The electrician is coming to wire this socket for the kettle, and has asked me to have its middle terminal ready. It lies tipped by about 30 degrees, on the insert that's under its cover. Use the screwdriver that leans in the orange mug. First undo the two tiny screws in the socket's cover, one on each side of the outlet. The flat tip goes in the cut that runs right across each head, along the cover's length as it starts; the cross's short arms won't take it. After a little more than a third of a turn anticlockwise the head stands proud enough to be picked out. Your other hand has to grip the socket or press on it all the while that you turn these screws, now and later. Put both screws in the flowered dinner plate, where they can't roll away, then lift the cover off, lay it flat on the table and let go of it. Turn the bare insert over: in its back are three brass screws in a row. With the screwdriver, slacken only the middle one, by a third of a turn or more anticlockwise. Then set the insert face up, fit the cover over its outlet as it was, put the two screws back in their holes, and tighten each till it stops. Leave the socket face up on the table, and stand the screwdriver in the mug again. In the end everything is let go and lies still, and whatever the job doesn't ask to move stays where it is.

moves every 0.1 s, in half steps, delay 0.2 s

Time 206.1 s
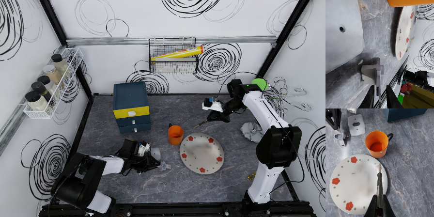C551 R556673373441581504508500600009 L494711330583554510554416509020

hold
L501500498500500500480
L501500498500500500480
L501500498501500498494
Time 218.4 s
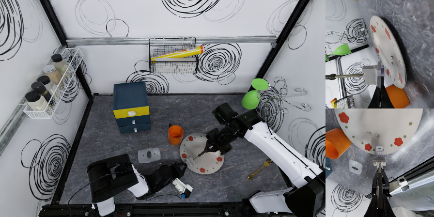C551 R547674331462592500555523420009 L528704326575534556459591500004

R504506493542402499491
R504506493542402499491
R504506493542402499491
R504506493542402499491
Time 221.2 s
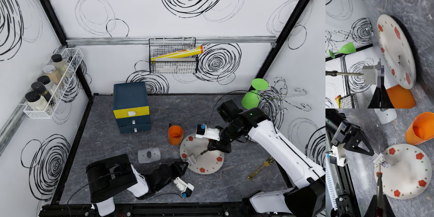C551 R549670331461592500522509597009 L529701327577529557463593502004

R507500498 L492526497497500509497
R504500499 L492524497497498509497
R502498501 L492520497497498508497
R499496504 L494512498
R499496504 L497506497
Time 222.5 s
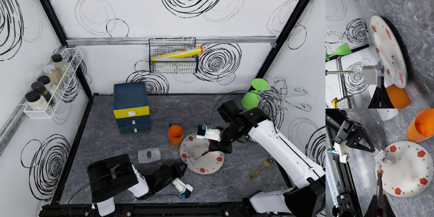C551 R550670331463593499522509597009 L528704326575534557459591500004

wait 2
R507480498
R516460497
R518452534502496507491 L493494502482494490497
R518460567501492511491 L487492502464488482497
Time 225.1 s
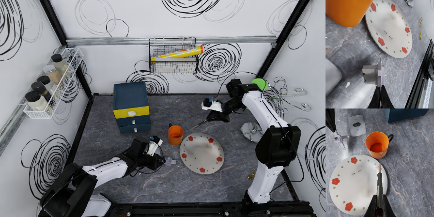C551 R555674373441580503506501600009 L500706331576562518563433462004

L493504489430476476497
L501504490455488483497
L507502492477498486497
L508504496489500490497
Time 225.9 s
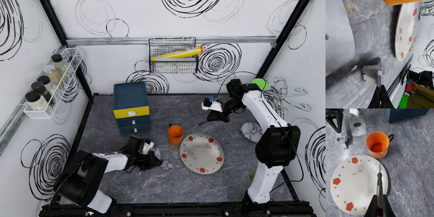C551 R555673373441580503506501600009 L498711331581558507558419504004

L496502494492500499497
L496502494492500499497
L496502494492500499497
L498502493494500500497
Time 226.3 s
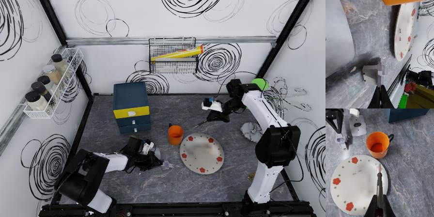C551 R555673373441580503506501600009 L498711331582557508557418504004

L497502495
L499502496
L499500496
hold
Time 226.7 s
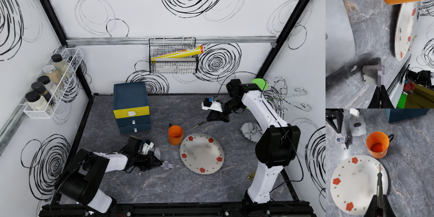C551 R555673373441580503506501600009 L498711331582557507556418505004

hold
hold
L500500500500500500519
L500502500500500500519
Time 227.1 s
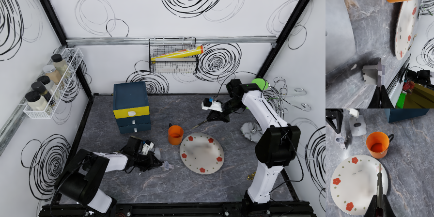C551 R555673373441580503506501600009 L498711330582557506556418506004

L499500502500500500515
L500498506
L502496507
L502496507
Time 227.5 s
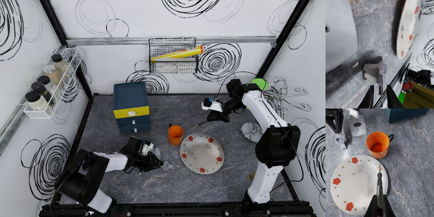C551 R555673373441580503506501600009 L498712329582557505557418508022

L494492506
L487486506
L477480505507502498500
L473470499507506498500
L475468504523518499508
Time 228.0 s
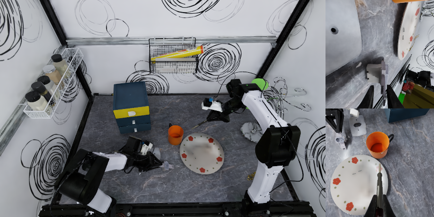C551 R555673373441580503506501600009 L495712330581558506558419510022

L478472509537530502508
L483482513551542506515
L484488516561550508511
L484494518566556510516
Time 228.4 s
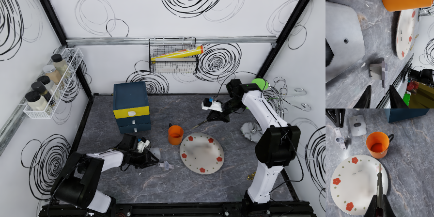C551 R555673373441580503506501600009 L491709333580559508560420494035

L484498518568558510510
L484498518570558511516
L485498518572560512511
L483498520572560512516
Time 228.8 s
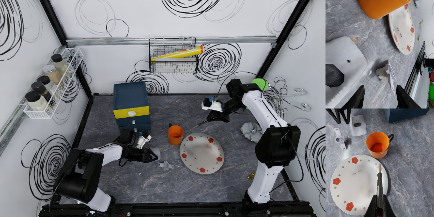C551 R555673373441580503506501600009 L488708338579561508559429460052

L482500523571558513510
L481500525573558514515
L482502523573556514510
L482504523571556515515
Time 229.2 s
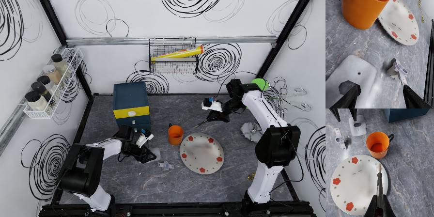C551 R555673373441580503506501600009 L486708343577563508544456422075

L482506523569554515510
L485514518555544512508
L490522511542534508500
L494532504526522504500
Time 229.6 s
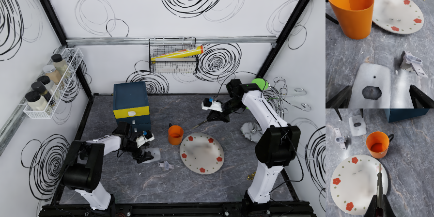C551 R555673373441581503506501600009 L483708347576564510527484405090

L497538501516514503500
L498532499510508501500
L498528493506504502500
L498518493
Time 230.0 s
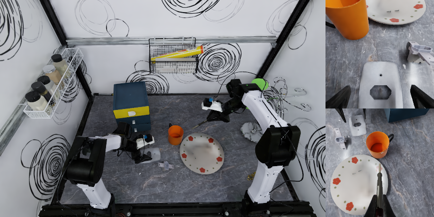C551 R555673373441581503506501600009 L482713348575565510517496401092

L498512493
L499510491
L499510489
L500510487
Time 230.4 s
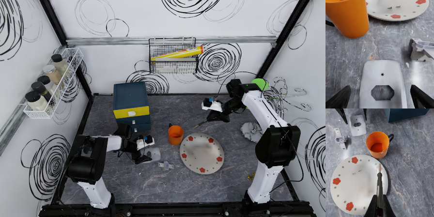C551 R555673373441581503506501600009 L482714349575565512516499401092

L499508489
L500504494
hold
hold
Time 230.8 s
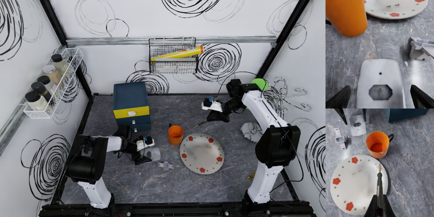C551 R555673373441581503506501600009 L482716348575565511516498401092

hold
L498508499501500498500
L498514499501498496500
L499518502
L501516504
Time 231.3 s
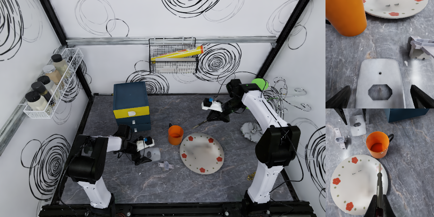C551 R555673373441581503506501600009 L482716348575565511516498401092

L503504509506500496500
L504504508506500496500
L504506506
L505510504
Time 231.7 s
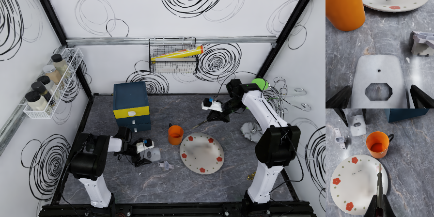C551 R555673373441581503506501600009 L482720347575565512516499401092

L507512504
L507504504
L504504501
hold
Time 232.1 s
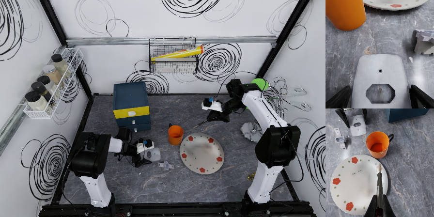C551 R555673373441581503506501600009 L482721348576564512516500401092

hold
L500504500
L500504500
hold
hold
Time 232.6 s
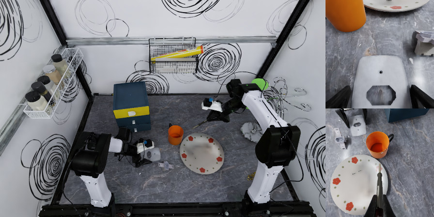C551 R555673373441581503506501600009 L482721348577563512515500401092

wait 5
L498504499497498501495
L498504499499498502495
L498504499499500502495
L499504497499500504495
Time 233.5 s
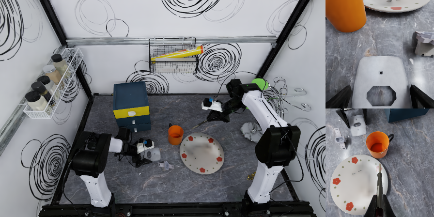C551 R555673373441581503506501600009 L482721348577563513516500401088

L499504497497500503495
L498502499499500502495
L497500501499500502495
L497500501499500502495
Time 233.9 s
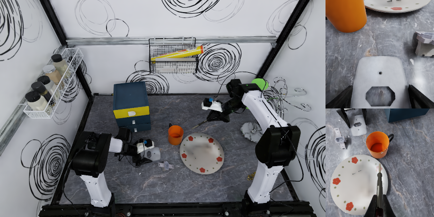C551 R555673373441581503506501600009 L483721348577563513516500401084

L498502499499500502509
L498502499
hold
hold
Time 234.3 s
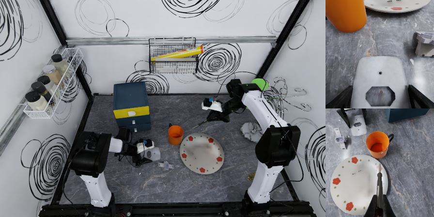C551 R555673373441581503506501600009 L482721348577563513516500401084

L500490500
L500478500
L500440500
L500402500
L506366500502500494500
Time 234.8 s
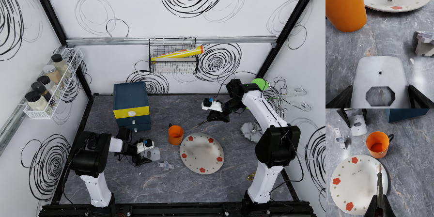C551 R555673373441581503506501600009 L482721348576564512516500401084

L514344503506502489500
L536372487503504499500
L556406466496506507500
L578448450492506518500
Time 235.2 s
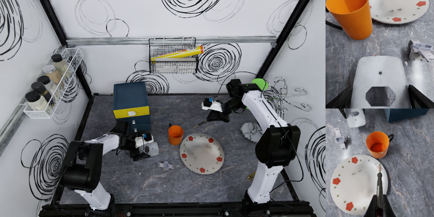C551 R555673373441581503506501600009 L481704350572568515517503402084

L581470453491502527500
L562476472496498520500
L561474481499494521500
L567474482501494523500
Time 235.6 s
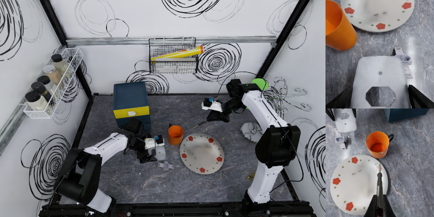C551 R555673373441581503506501600009 L491702340561579505509499400084

L563474487502494518500
L571480482500496519500
L566488478495494521500
L563486481496494520500
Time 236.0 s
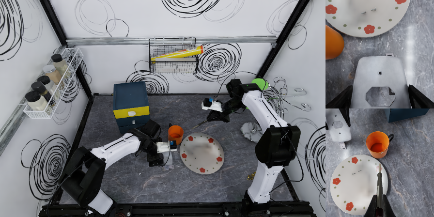C551 R555673373441581503506501600009 L501702335545589504507501400084

L559492482497496514500
L545498486497494508500
L532496492497492501500
L525500496497494495500
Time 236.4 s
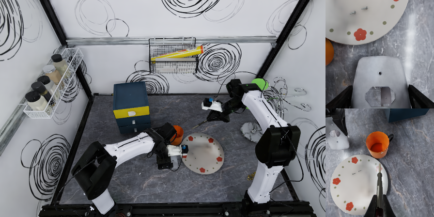C551 R555673373441581503506501600009 L508704332531595503506501400084

L522498503500494487500
L524500504501496485500
L523500501499498485500
L523502499499498485500
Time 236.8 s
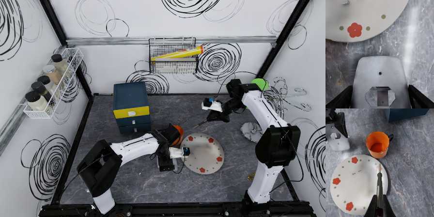C551 R555673373441581503506501600009 L507708331525597503508500400084

L525500502499498483500
L523502499499498483500
L523504501499498483500
L525504502499500483500
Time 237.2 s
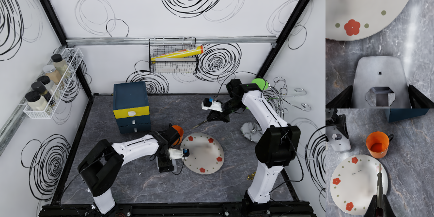C551 R555673373441581503506501600009 L507710331525597502508500400084

L527498503499500483500
L528492503499500483500
L527486501499500483500
L527486501499500483500
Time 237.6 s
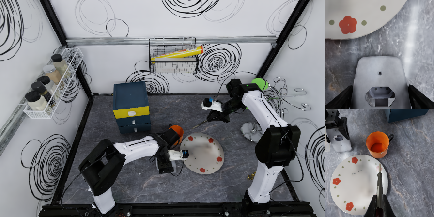C551 R555673373441581503506501600009 L507713330525597502508500400084

L525486500499500485500
L525486500499500485500
L524486498499500485500
L518488496498500487500
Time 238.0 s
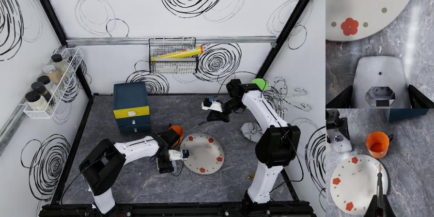C551 R555673373441581503506501600009 L508712331526596503508501400084

L512490496499500491500
L507490498
L504490501
L501490503
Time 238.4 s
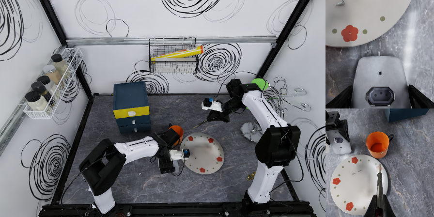C551 R555673373441581503506501600009 L509712331530595502509499400084

L501492503
L501494503
hold
hold
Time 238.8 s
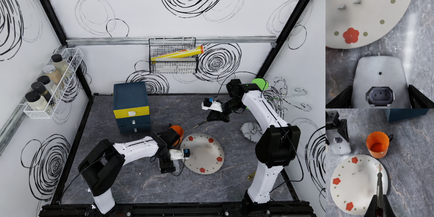C551 R555673373441581503506501600009 L510711331532595502509499400084

hold
L494502500499498502500
L490506499
L488508498497498503500
L484514497
L482518496
L483518494
L489514496
L496508501
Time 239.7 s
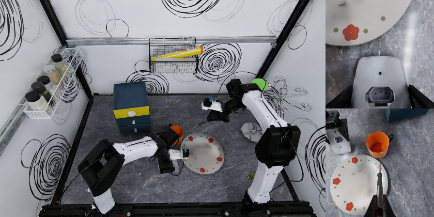C551 R555673373441581503506501600009 L508713330530595501510498401084

L497506501
L496506499
L496506499
L496506499
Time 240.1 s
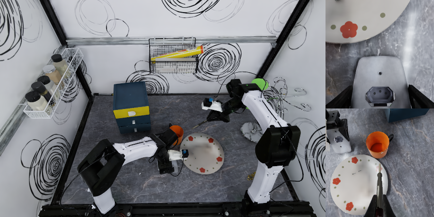C551 R555673373441581503506501600009 L508713330531595501510498401084

L496504499
hold
hold
hold
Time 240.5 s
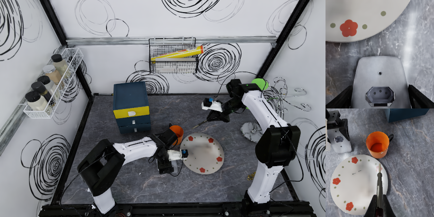C551 R555673373441581503506501600009 L508713330530595501510498401084

hold
L498504499
L496506499
L496510499
L496510501
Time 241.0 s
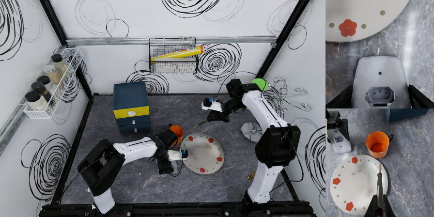C551 R555673373441581503506501600009 L507714330530595501510498400084

L497508501501498498500
L496508501501498496500
L494508500502498494500
L494506500502500494500
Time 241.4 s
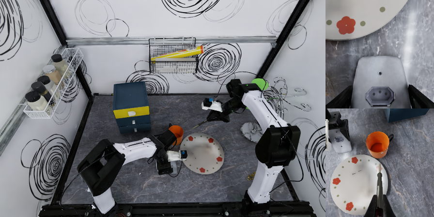C551 R555673373441581503506501600009 L507715330531595501510498401084

L496506499
L498504499
L498506499
L498506499
